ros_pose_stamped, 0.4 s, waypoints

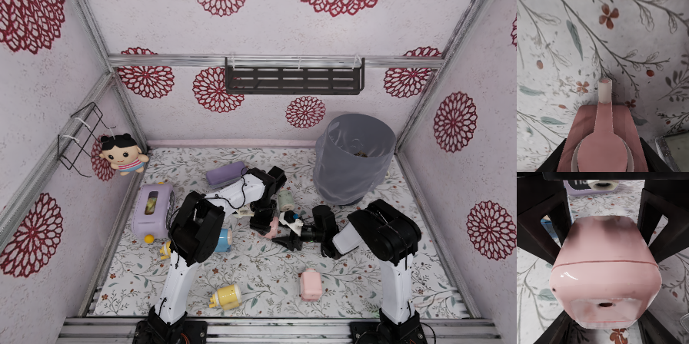R 317 -7 18, 23 90 -36, 97 -25 -1, 61. L 329 38 46, -3 -9 -100, 97 -26 -1, 56. Camera -131 59 879, 65 0 -76, 0 -100 0
right_pose: {position: {x: 0.3168, y: -0.0065, z: 0.0175}, orientation: {x: -0.655, y: -0.501, z: -0.445, w: 0.351}}
right_gripper: {position: 0.0610}
left_pose: {position: {x: 0.3287, y: 0.0384, z: 0.0465}, orientation: {x: 0.791, y: 0.610, z: -0.040, w: 0.027}}
left_gripper: {position: 0.0557}

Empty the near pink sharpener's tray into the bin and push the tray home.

right_pose: {position: {x: 0.3171, y: -0.0073, z: 0.0176}, orientation: {x: -0.652, y: -0.504, z: -0.443, w: 0.353}}
right_gripper: {position: 0.0510}
left_pose: {position: {x: 0.3277, y: 0.0383, z: 0.0365}, orientation: {x: 0.791, y: 0.609, z: -0.040, w: 0.025}}
left_gripper: {position: 0.0452}
